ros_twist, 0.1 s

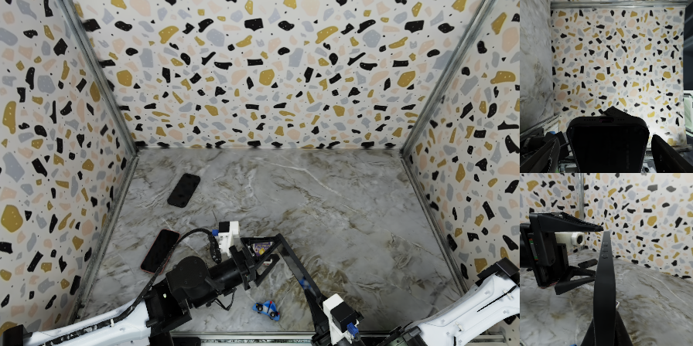R 57 -53 286, 87 49 -1, 49 -87 9, 10. L 144 23 300, 47 -88 5, -3 4 100, 80. Camera -138 62 889, 65 -1 -76, 0 -100 1

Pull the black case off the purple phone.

right_twist: {linear: {x: -0.004, y: 0.000, z: 0.001}, angular: {x: 0.00, y: 0.00, z: 0.00}}
right_gripper: {position: 0.000}
left_twist: {linear: {x: 0.000, y: 0.000, z: 0.000}, angular: {x: 0.00, y: 0.00, z: 0.00}}
left_gripper: {position: 0.080}
